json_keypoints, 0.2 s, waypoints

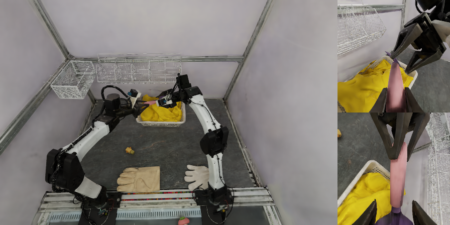R 456 -10 290, 20 84 -50, 64 27 72, 49. L 425 68 299, 55 -81 -21, -83 -56 2, 24. Camera -111 -43 879, 63 -3 -77, -3 -100 1
{"right": {"points": [432.0, -111.3, 349.3, 434.0, -19.4, 264.8, 477.9, -0.4, 314.7]}, "left": {"points": [358.8, 165.8, 323.6, 406.3, 56.0, 299.5, 442.9, 81.0, 298.5]}}

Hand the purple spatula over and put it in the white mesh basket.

{"right": {"points": [390.5, -140.5, 376.1, 385.4, -52.1, 281.1, 456.5, -32.4, 347.3]}, "left": {"points": [340.7, 199.7, 352.3, 408.9, 104.3, 325.1, 424.0, 117.4, 324.4]}}
